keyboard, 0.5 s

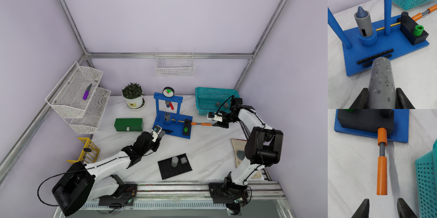R 341 754 500, -44 85 29, 15 -25 96, 39. L -34 756 390, 47 54 70, 82 5 -58, 36. Camera 869, 0 77 63, 100 0 0

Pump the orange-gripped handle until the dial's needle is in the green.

L> d10 f12 w30 i8 q2 l7 x10
